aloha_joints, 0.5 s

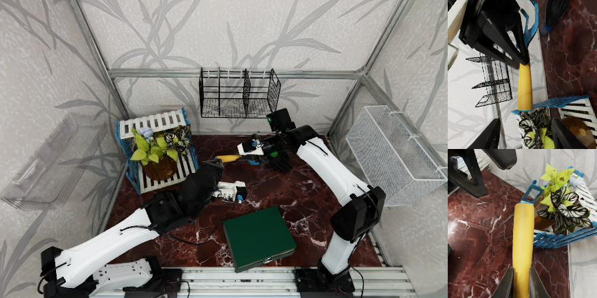R joints 26 104 106 -55 -51 -76, 336 2 306, 1 86 -50, 87 25 44, 18. L joints -57 63 66 -31 -33 75, 258 76 335, 87 -32 -37, -34 14 -93, 55. Camera -123 59 883, 65 0 -76, 0 -100 1
[-0.997, 1.092, 1.156, -0.536, -0.581, 1.301, 0.59, 0.454, 1.822, 1.857, -0.969, -0.889, -1.331, 0.19]

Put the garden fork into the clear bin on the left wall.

[-0.996, 1.092, 1.156, -0.536, -0.581, 1.301, 0.60, 0.454, 1.831, 1.838, -0.948, -0.884, -1.320, 0.00]
